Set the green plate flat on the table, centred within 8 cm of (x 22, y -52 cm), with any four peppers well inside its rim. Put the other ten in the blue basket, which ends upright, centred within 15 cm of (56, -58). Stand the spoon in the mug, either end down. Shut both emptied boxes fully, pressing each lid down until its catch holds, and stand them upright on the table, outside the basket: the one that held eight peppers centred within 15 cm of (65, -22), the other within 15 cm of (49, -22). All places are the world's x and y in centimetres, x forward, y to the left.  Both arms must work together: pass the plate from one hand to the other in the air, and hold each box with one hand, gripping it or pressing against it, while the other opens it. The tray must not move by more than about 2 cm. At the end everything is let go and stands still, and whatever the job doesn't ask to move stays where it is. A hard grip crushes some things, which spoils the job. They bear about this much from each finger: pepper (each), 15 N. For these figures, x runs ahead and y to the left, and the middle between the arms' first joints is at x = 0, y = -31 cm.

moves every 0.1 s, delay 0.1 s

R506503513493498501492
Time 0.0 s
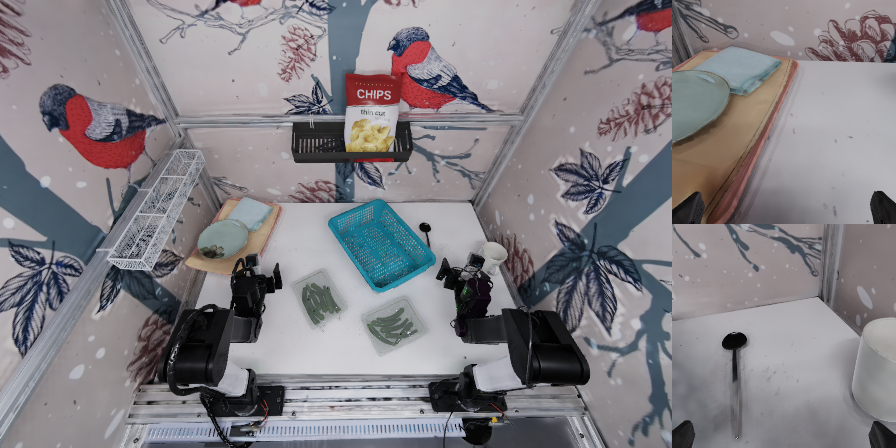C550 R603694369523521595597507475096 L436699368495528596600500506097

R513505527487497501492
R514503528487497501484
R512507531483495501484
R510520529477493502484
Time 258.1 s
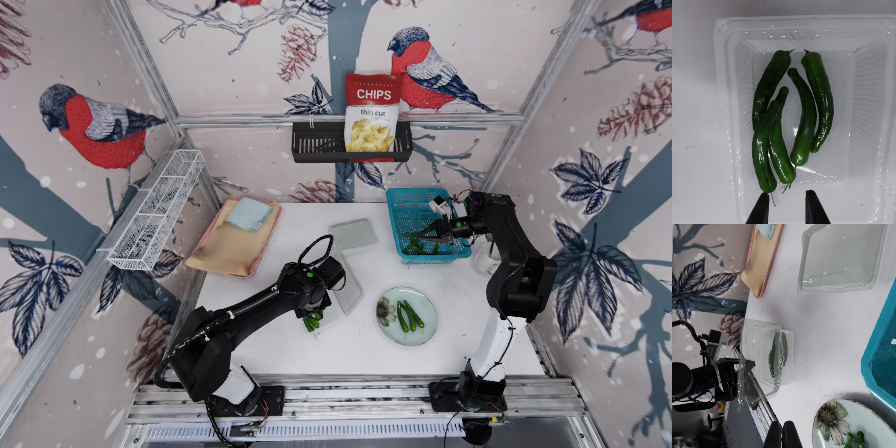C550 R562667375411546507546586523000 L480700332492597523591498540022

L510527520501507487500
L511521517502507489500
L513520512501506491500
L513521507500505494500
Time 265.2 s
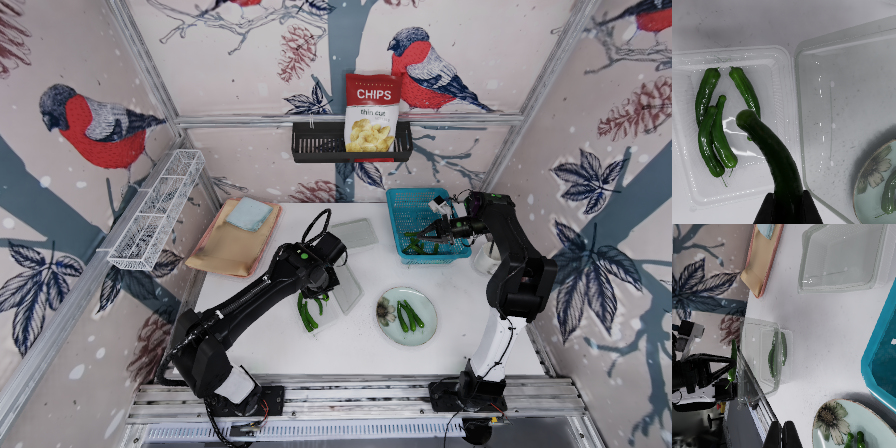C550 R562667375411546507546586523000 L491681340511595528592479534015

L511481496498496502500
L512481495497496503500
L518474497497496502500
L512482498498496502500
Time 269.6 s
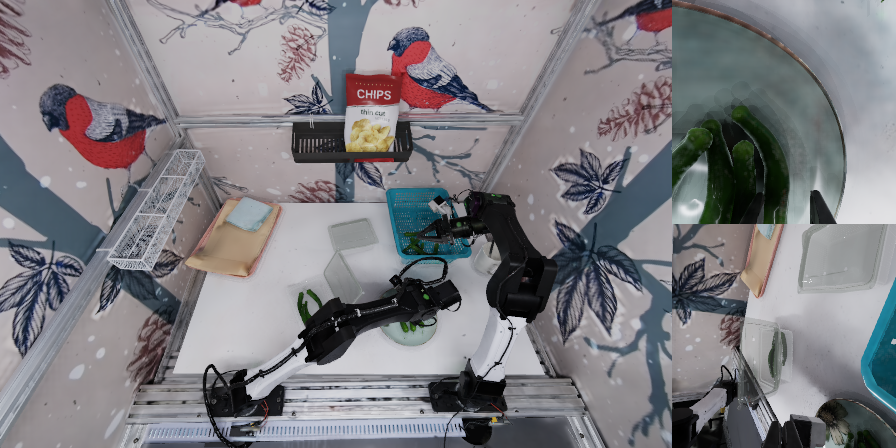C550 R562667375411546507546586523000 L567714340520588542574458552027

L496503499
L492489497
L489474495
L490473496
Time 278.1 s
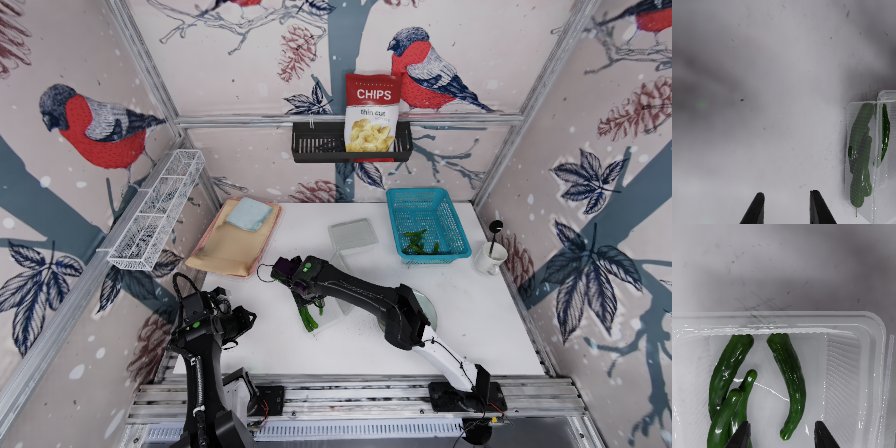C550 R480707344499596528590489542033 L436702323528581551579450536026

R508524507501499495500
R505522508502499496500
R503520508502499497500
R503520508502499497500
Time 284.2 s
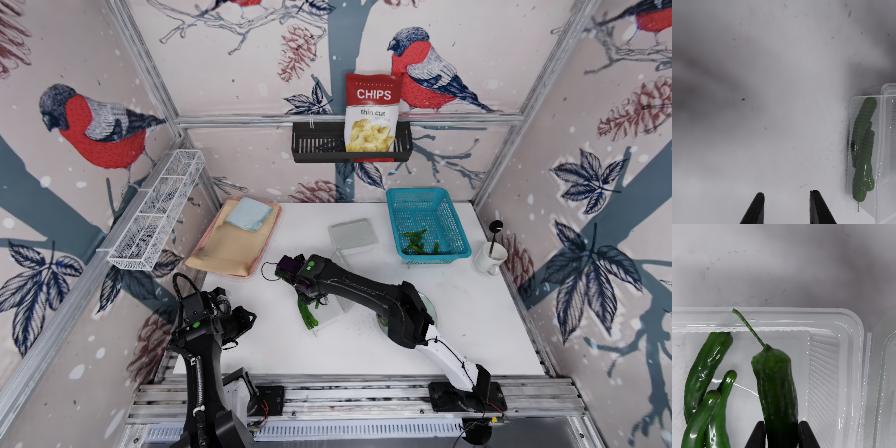C550 R483708347501595531589485543016 L436702323528582551579451536026

R492464500505500508500
R493467501504500507500
R496475500503500505500
R496486499502500503500
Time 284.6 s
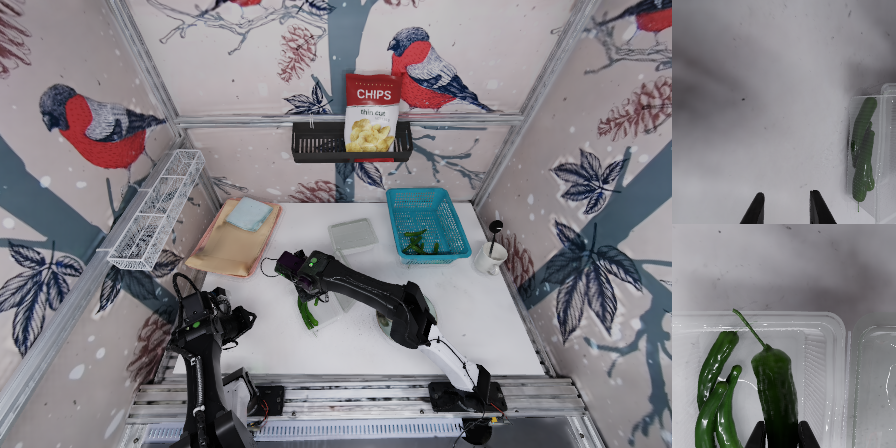C550 R482700348496594534590488543016 L436702323528582551579451536026

R498497498
R499503497
R499503498
R500503499
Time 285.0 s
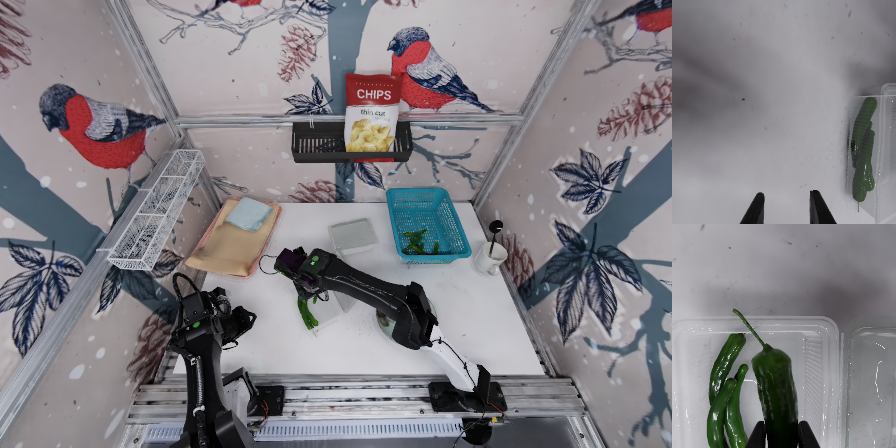C550 R481698347496594534590489542016 L436702323528582551579451536026

R500503500
R500503500
R500503500
R500503500
R500503500
R500503500
R500503500
R510483508502501503500
R520464516505502507500
R528444523508503511500
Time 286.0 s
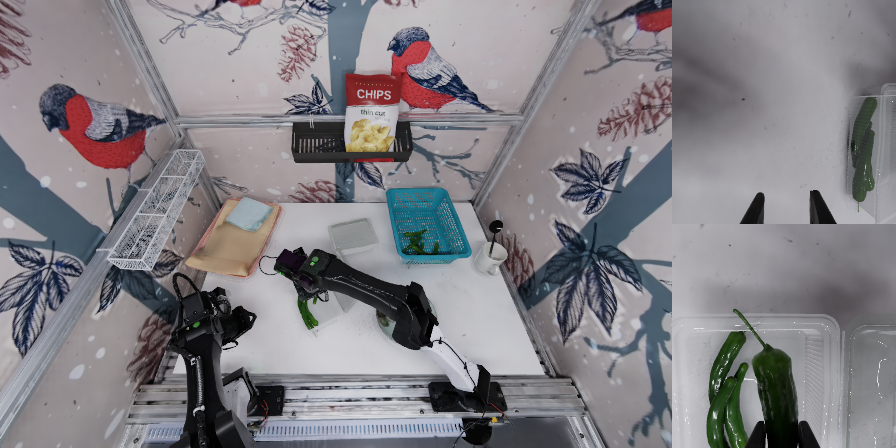C550 R483698347496594534590488542016 L436702323528582551579451536026

R529426531511503515500
R528423535512503517500
R528431533511502514500
R528440529509501512500
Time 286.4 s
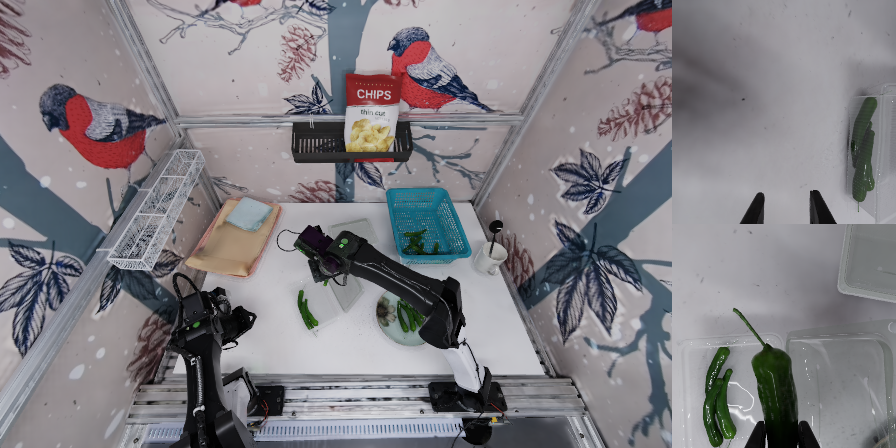C550 R494674356484588544593499536016 L436702323528582551579451536026

R527443528509501511500
R532446531508501512500
R537445535508501512500
R539458535507501510500
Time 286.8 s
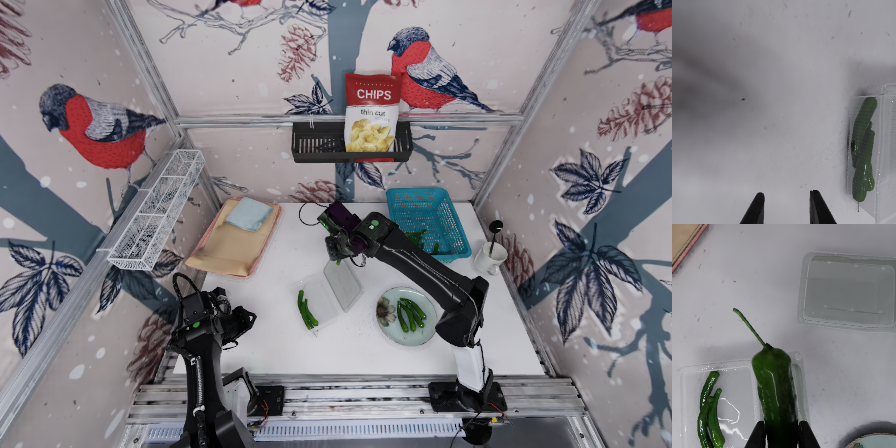C550 R503662364480584550595503533016 L436702323528582551579451536026

R535472533506500508500
R531484529504499506500
R518492520503497504500
R518494521502497504500
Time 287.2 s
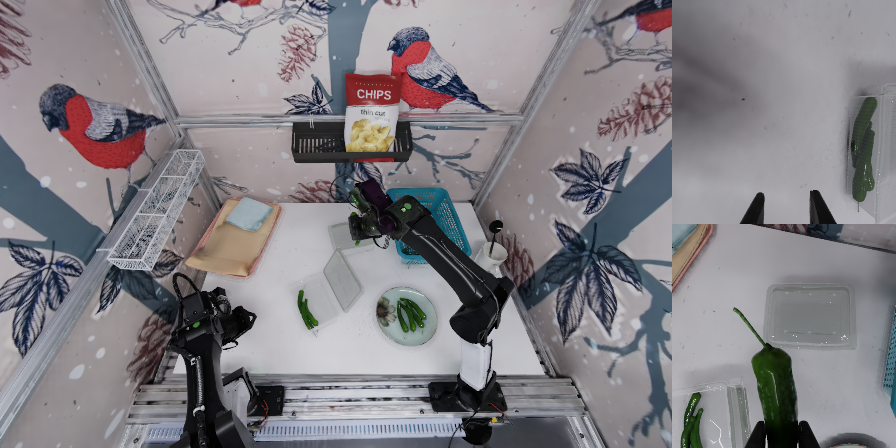C550 R518654375478581555596507527016 L436702323528582551579451536026

R521494523503498505500
R528492528503499505500
R523491523504499505500
R521489523505498505500
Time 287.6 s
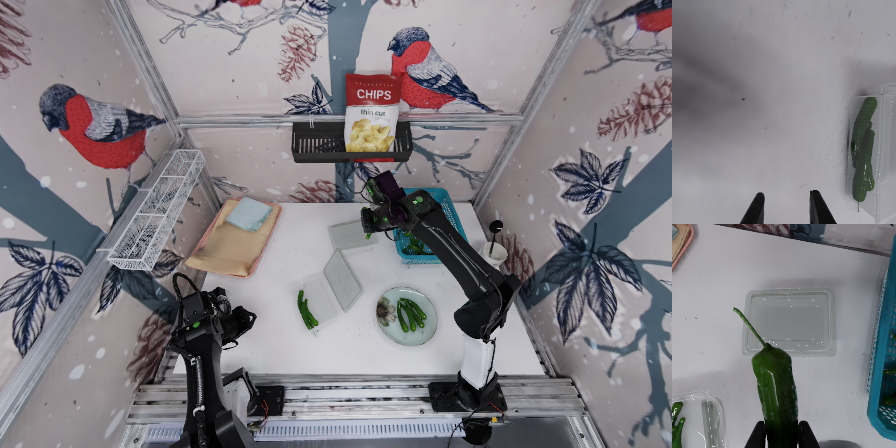C550 R525656381479581554597508525016 L436702323528582551579451536026

R521490524505498505500
R526490528505498505500
R522491524504499504500
R522492525504499504500
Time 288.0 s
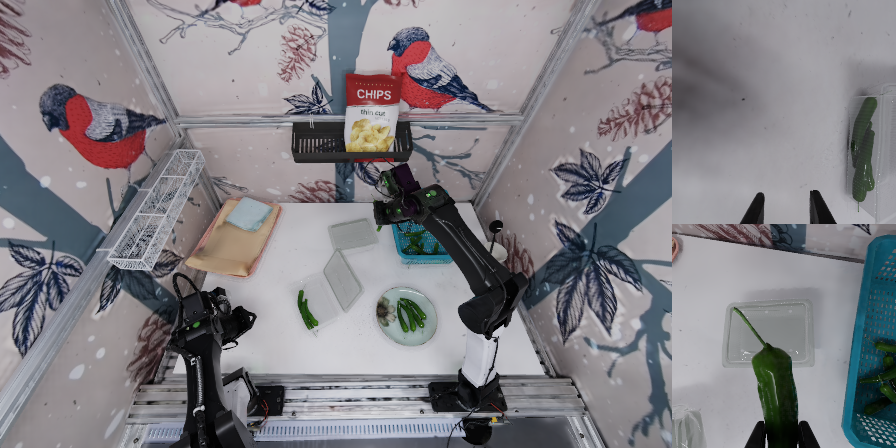C550 R535655388479580556597510522016 L436702323528582551579451536026

R521493527504498504500
R525493532504498504500
R520497529504499503500
R519509527501499503500
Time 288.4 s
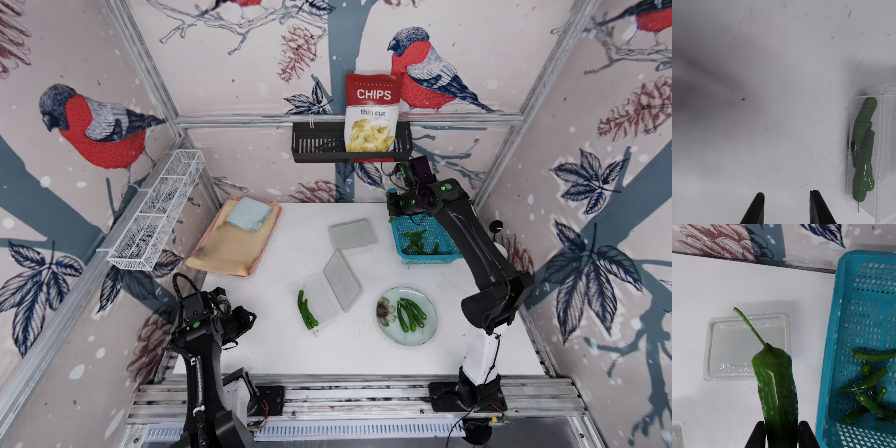C550 R544653394479579558597511519016 L436702323528582551579451536026

R518518526499498503500
R521523531498498503500
R518520527499498502500
R514523524498498502500
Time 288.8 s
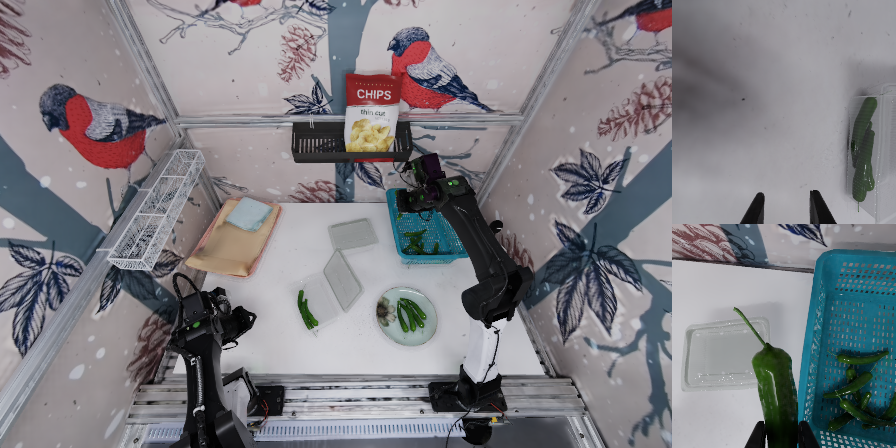C550 R552658400481580556598512516016 L436702323528582551579451536026

R509525521498497503500
R511532523497498503500
R510529521498498503500
R512535520496498502500
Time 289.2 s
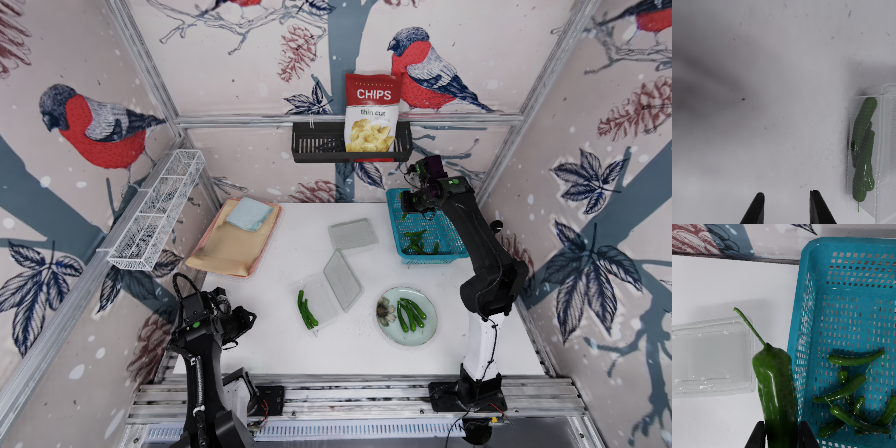C550 R557666405481583552598513514016 L436702323528582551579451536026

R512538520496498502500
R515543522495498502500
R512536519496498502500
R513537518495499502500
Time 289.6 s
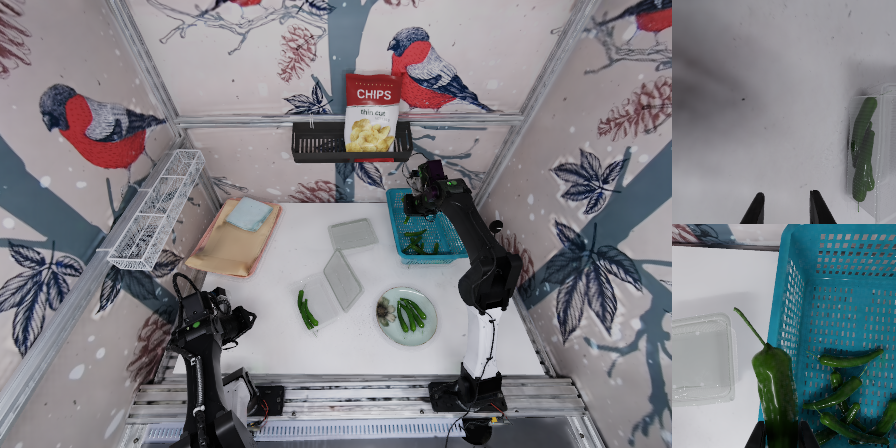C550 R561674408482586548598514513016 L436702323528582551579451536026

R512537518495498502500
R515541521495499503500
R513531518497499503500
R514530518497499503500
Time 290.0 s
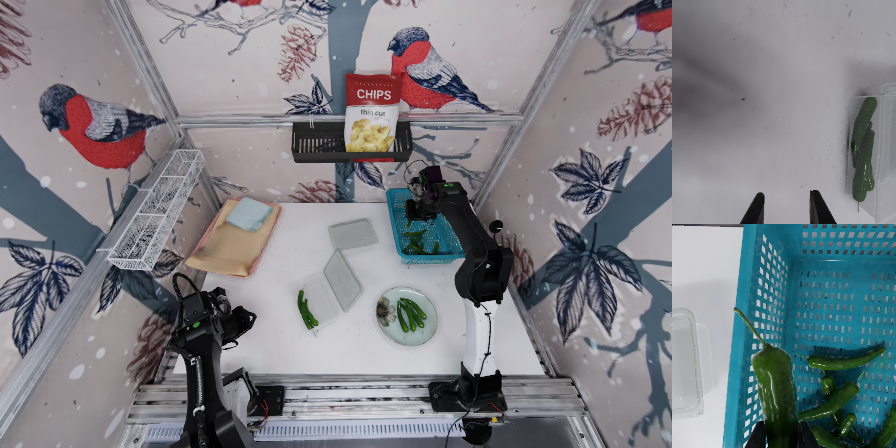C550 R566686411483590541599514510016 L436702323528582551579451536026

R513529519497498503500
R515535521496498503500
R513533514495498502500
R510539507495498502500
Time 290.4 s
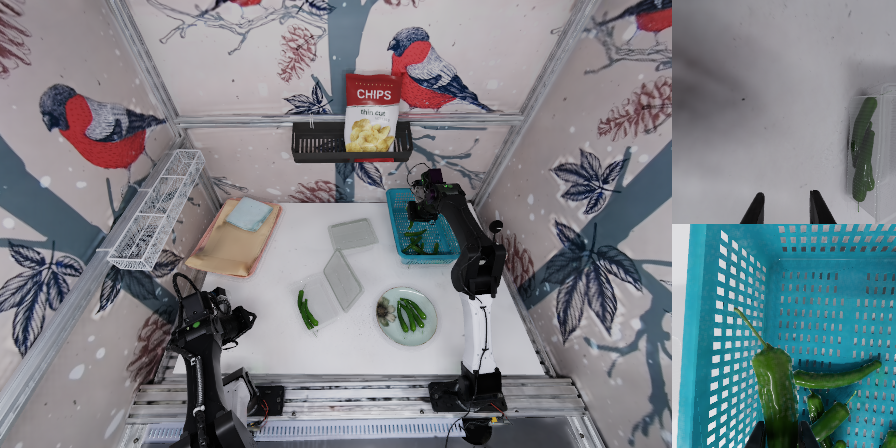C550 R570695417484591539599514508016 L436702323528582551579451536026

R506540504497498502500
R504538505498498503500
R503544506499498503500
R503545509502498503500
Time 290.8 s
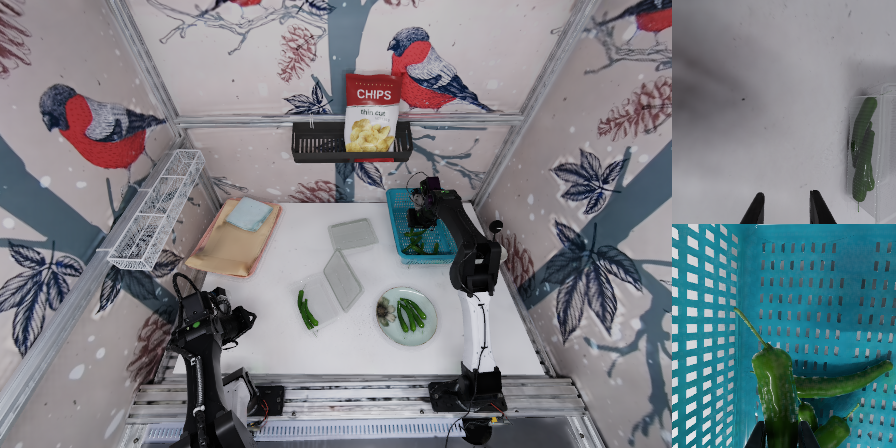C550 R572705417484593534599514507016 L436702323528582551579451536026

R502541508502498503500
R501527508502498503514
R501512512504498503511
R501508510503498503505
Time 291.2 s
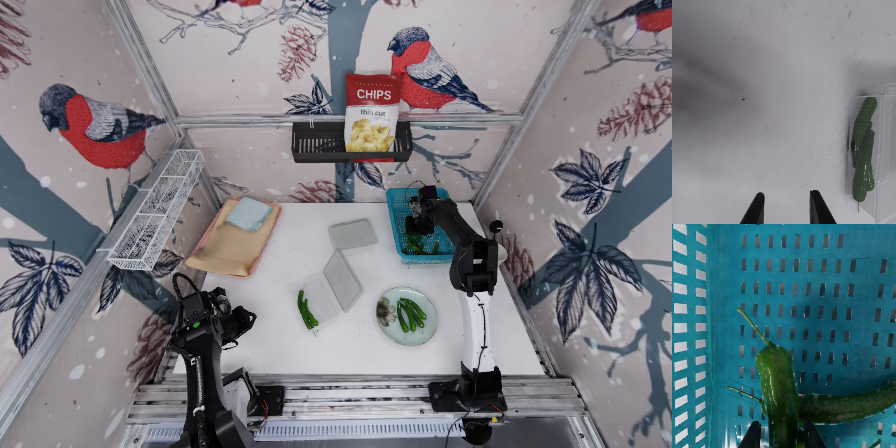C550 R573714417484593533599514507024 L436702323528582551579451536026

R502510507502498503500
R499488502501498503500
R496466498501497503500
R486448488502496502500
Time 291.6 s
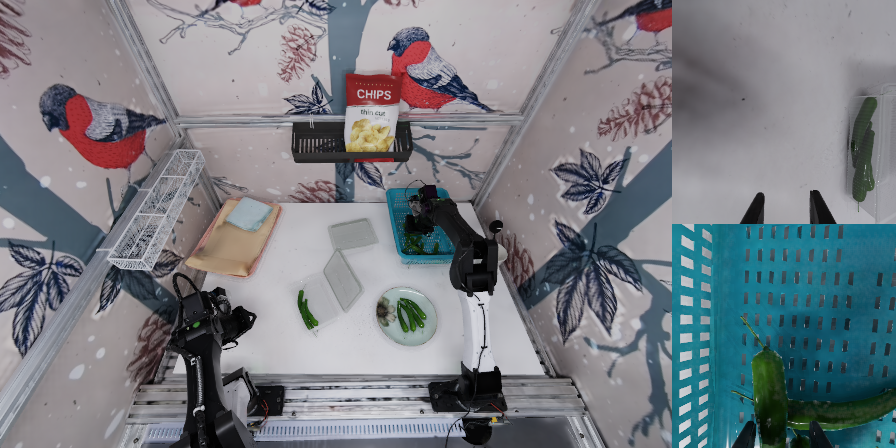C550 R572713417484593534599514507027 L436702323528582551579451536026

R477436480504494502500
R470431470504493502500
R465429466504492501500
R466436465503492501500
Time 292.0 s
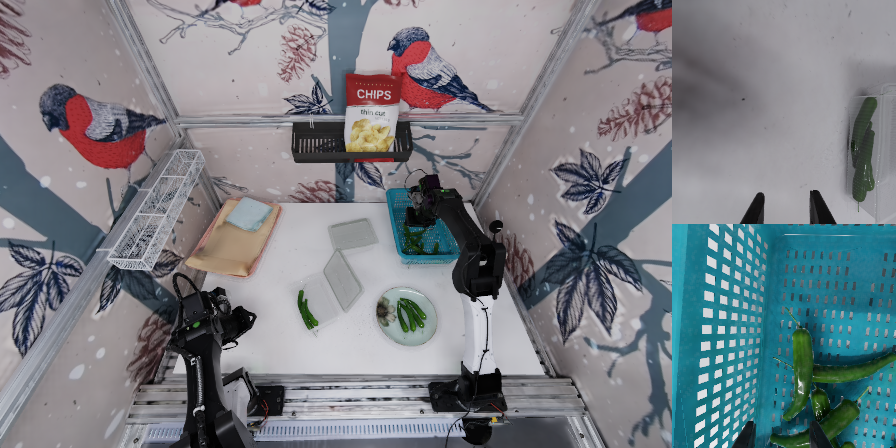C550 R567695413482591538598514512027 L436702323528582551579451536026

R470443464502493500500
R471446464501494500500
R469442464502494500500
R469451464502495500500
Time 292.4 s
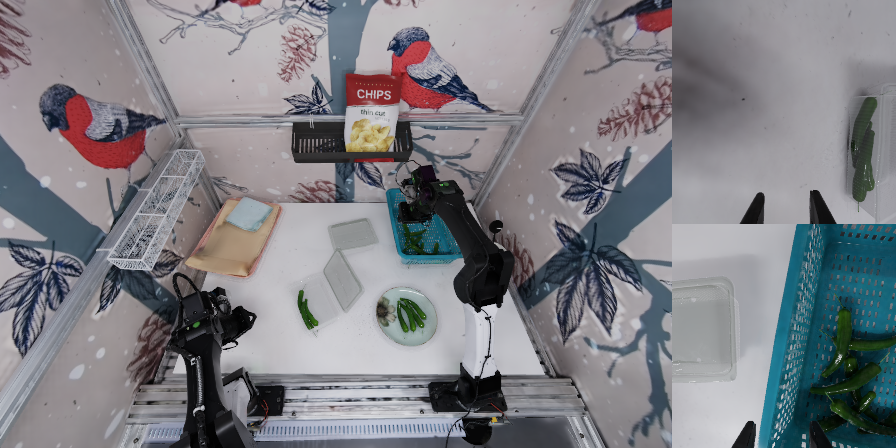C550 R555676401480590538597512521027 L436702323528582551579451536026

R469465463501495499500
R472478462499495499500
R482489474498497499500
R482496475497497499500
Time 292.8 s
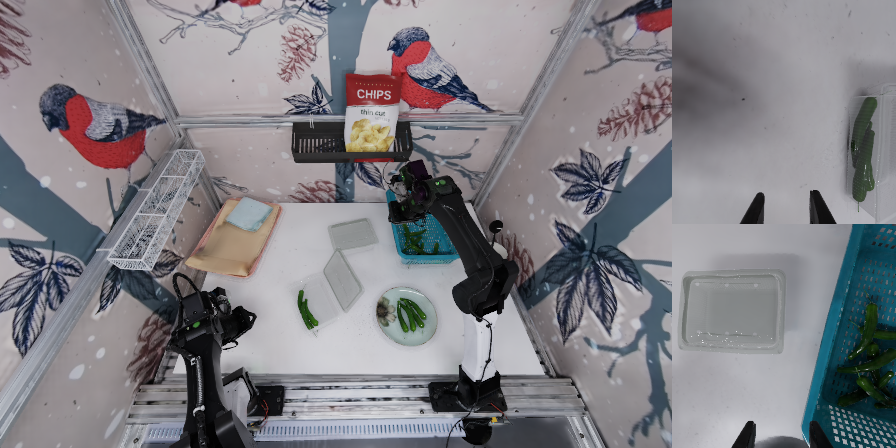C550 R544666390479590538595511528027 L436702323528582551579451536026

R480498473498497499500
R473497467498495499500
R477493474499496500500
R477491476500496501500
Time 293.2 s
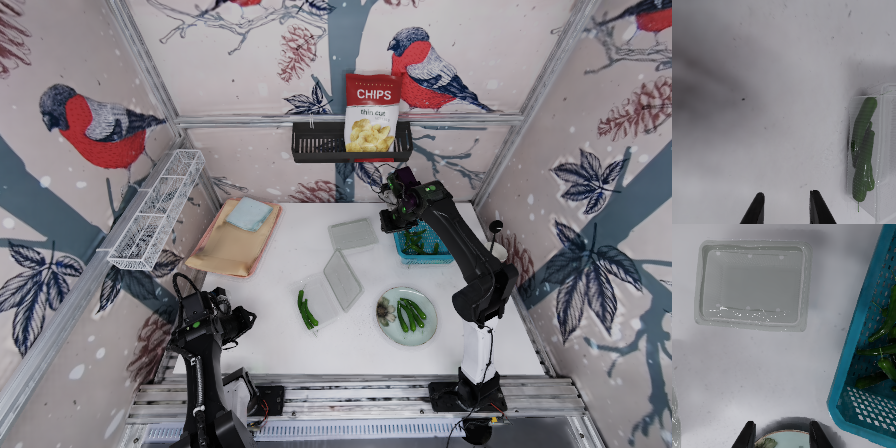C550 R538667383480592534594509532027 L436702323528582551579451536026

R478494475499497500500
R475495469499496499500
R479495475499496500500
R479495474499497500500
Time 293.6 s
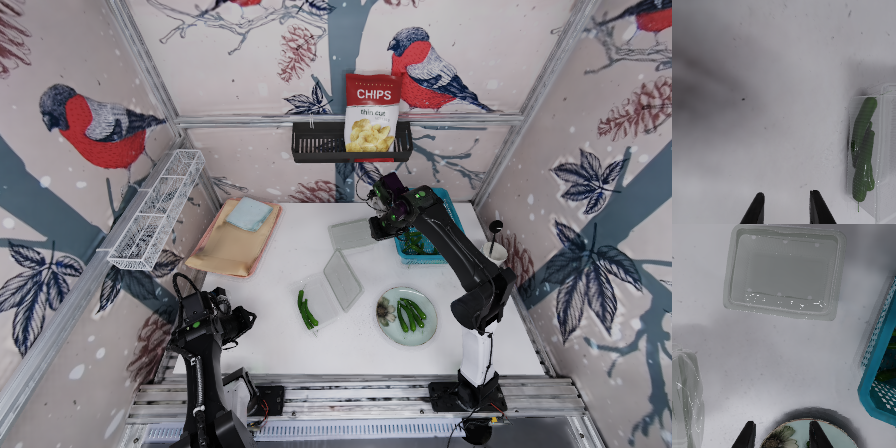C550 R529666375479592533593508537027 L436702323528582551579451536026

R479495474499497499500
R476496469498496498500
R480496474498496499500
R480495474499497500500
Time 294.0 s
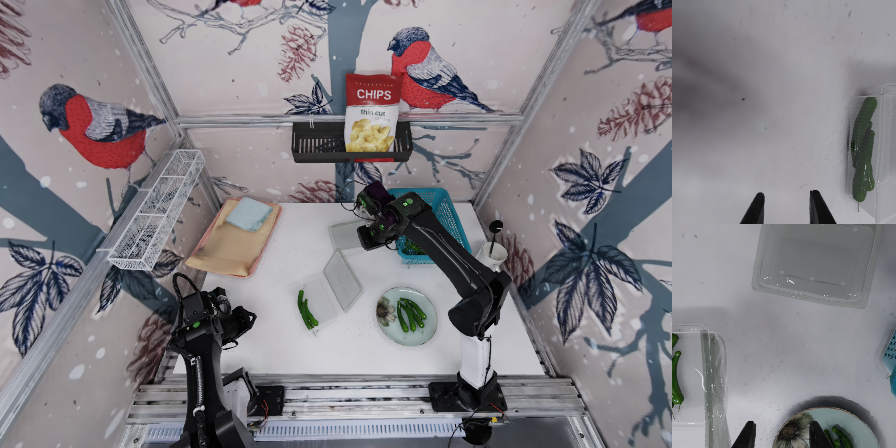C550 R521666366480593530591506542027 L436702323528582551579451536026

R479494475499498500500
R475493471499497499500
R479493476499497500500
R479502479499497500500
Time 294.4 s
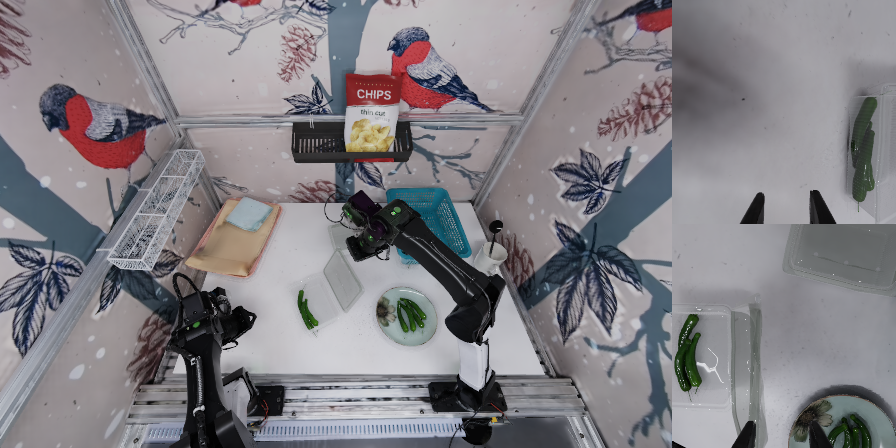C550 R512664355480594528588505547027 L436702323528582551579451536026

R480514480498498498500
R476521476497497497500
R479518481498497498500
R478522484499498499500
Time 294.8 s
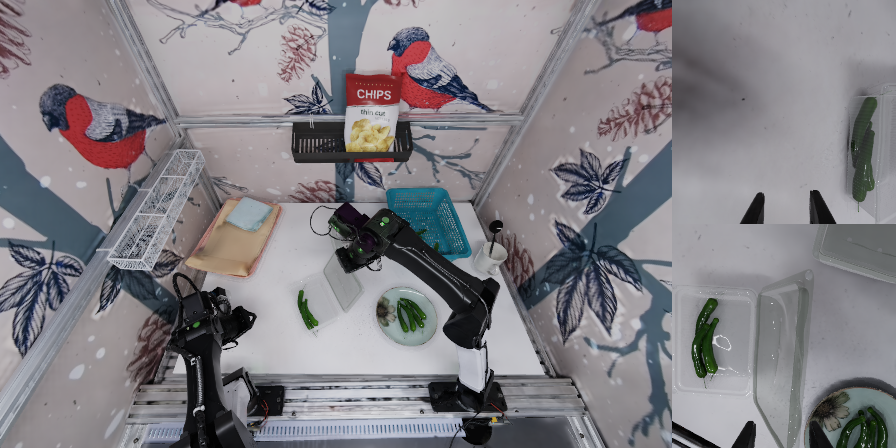C550 R508667348481595526587503550027 L436702323528582551579451536026

R479529487499498499500
R476534484499498498500
R478524488
R476523488500498501500
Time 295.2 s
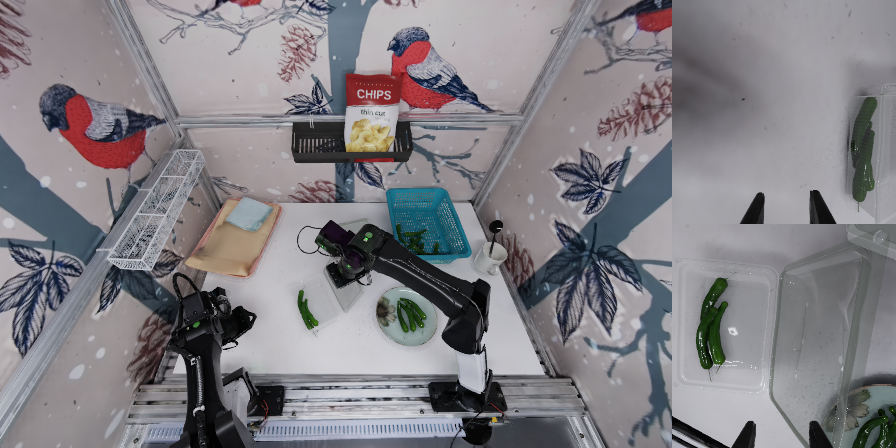C550 R502675341484596523585501553027 L436702323528582551579451536026

R477529488499498500500
R476535485498497498500
R478532487498497498500
R480529490
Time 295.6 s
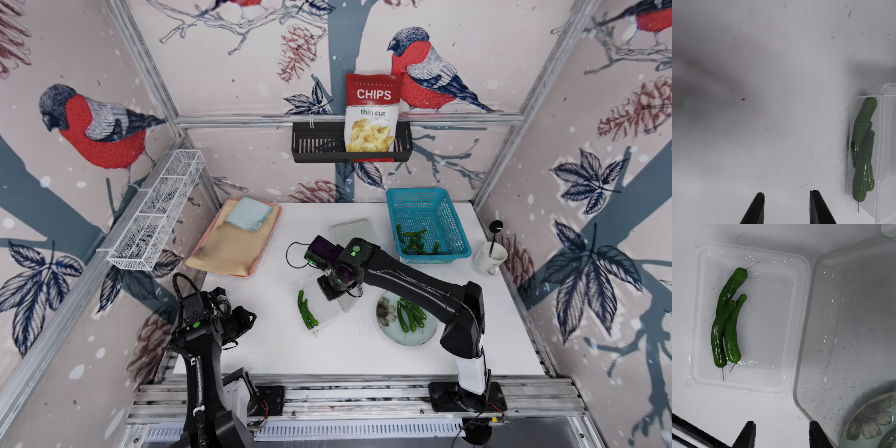C550 R497681336484596522583500556027 L436702323528582551579451536026

R484526492499499499500
R485525493
R486524493499499499500
R488523494
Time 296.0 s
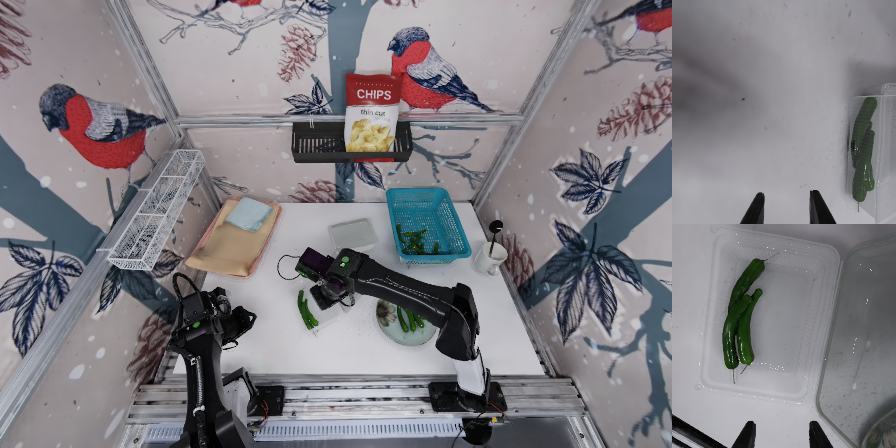C550 R492686332484596522582500558027 L436702323528582551579451536026

R490520496499499498500
R491519496
R492518496
R492517496498499499500
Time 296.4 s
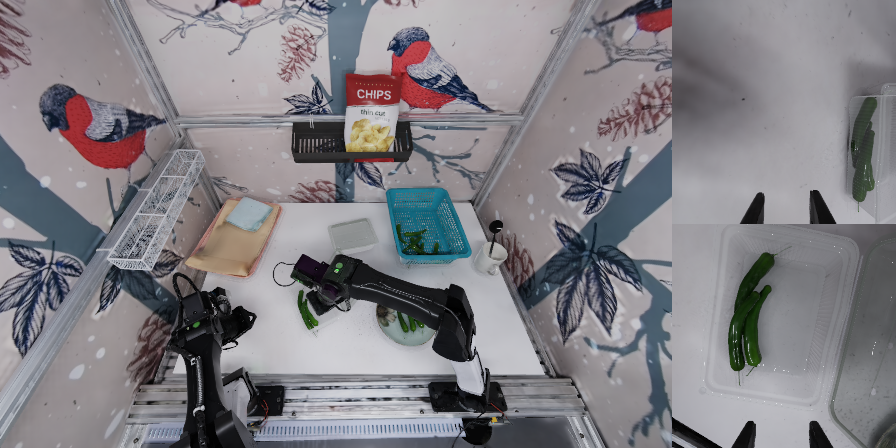C550 R490689330485597522581499558027 L436702323528582551579451536026

R492518496
R494518497
R495517498
R496515498
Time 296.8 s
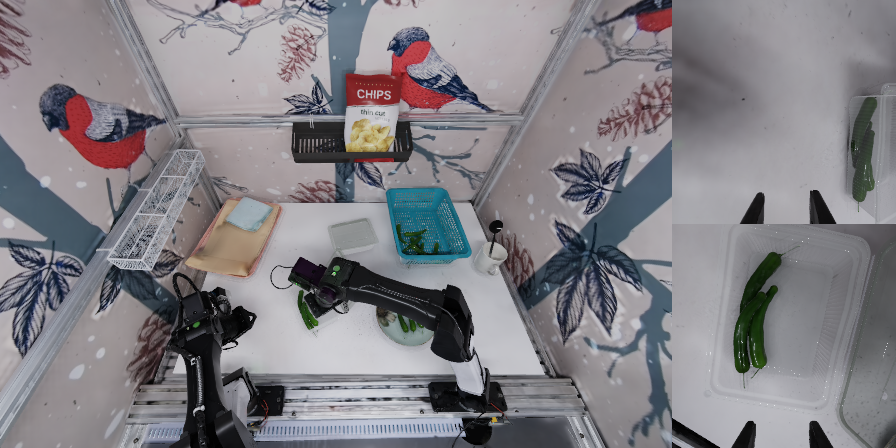C550 R489690330485596522581500559027 L436702323528582551579451536026

R497513499
R497513499
R497513499
R498512499
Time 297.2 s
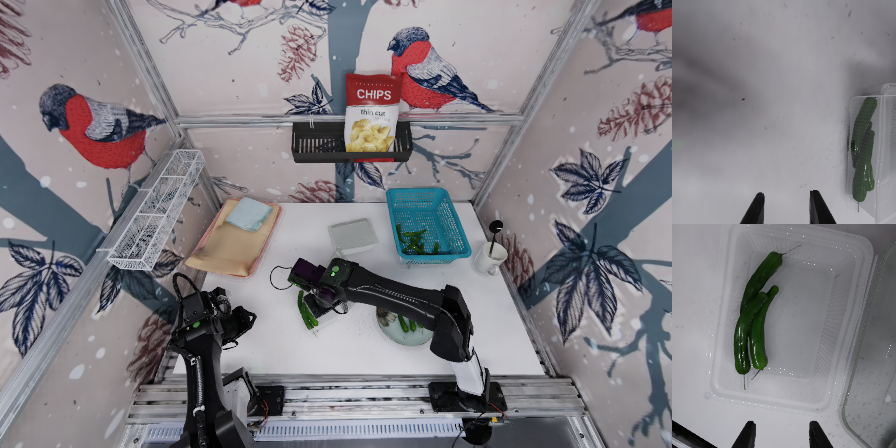C550 R488692330485597521581499559027 L436702323528582551579451536026

R498508498
R499502498
R499499499
hold
